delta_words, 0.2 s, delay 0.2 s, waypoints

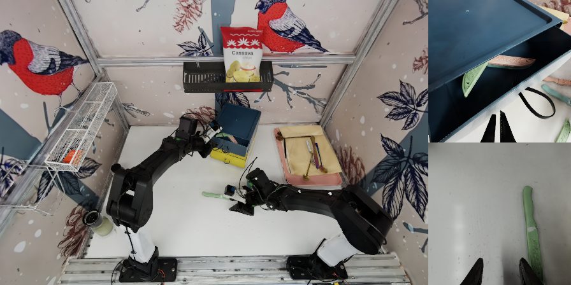R 73 820 350, -68 73 11, 16 0 99, 42. L -1 690 566, 65 60 46, 55 3 -83, 4. Camera 884, 0 77 64, 100 0 0

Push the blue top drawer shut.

R right 0 tipaway 0 open 1 L right 20 up 2 away 36 cw 1 close 1
